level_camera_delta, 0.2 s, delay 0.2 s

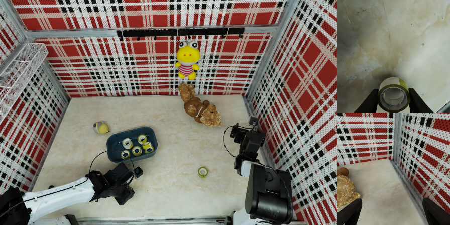R 359 752 518, 33 24 91, 94 -4 -33, 86. L -192 874 265, 21 96 19, 67 0 -74, 41. Camera 904, -1 78 63, 100 1 0

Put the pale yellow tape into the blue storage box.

R500500500 L481411578511445481486
